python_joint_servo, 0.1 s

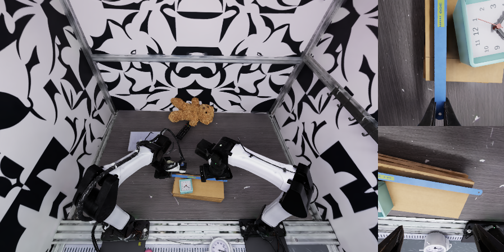R joints 51 92 81 -79 0 46, 176 -86 150, -2 -1 -100, 9 -100 1, 86. L joints -30 89 59 -53 18 66, 224 120 81, -6 -32 -95, -99 10 3, 11. Camera -123 53 885, 64 -4 -77, -2 -100 3
right.servo_j([0.897, 1.603, 1.406, -1.381, 0.000, 0.808])
right.gripper.move(0.086)
left.servo_j([-0.517, 1.549, 1.037, -0.923, 0.310, 1.149])
left.gripper.move(0.011)

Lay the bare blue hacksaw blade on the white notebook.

right.gripper.move(0.085)
left.servo_j([-0.510, 1.525, 1.061, -0.946, 0.313, 1.157])
left.gripper.move(0.000)
